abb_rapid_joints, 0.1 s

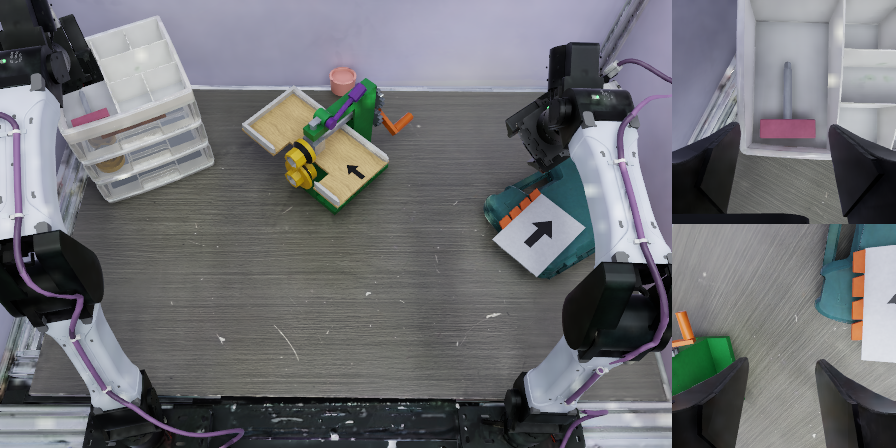R joints -2 97 98 -58 10 54, 414 -321 237, 53 -19 -82, -75 -56 -35, 50. L joints 11 109 121 -50 -13 -10, 491 432 312, 71 36 -60, 45 -89 0, 66. Camera -153 4 980, 49 -1 -87, -1 -100 0
T_ROB_R: MoveAbsJ [-2.2,96.7,97.9,-57.9,10.4,53.6], vmax, fine, tool0;
T_ROB_R: g_MoveTo 49.6;
T_ROB_L: MoveAbsJ [10.7,109.4,121.5,-49.7,-13.3,-9.6], vmax, fine, tool0;
T_ROB_L: g_MoveTo 65.8;

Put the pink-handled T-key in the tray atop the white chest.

T_ROB_L: MoveAbsJ [8.9,104.5,118.2,-53.1,-14.9,-11.3], vmax, fine, tool0;
T_ROB_L: g_MoveTo 70.2;
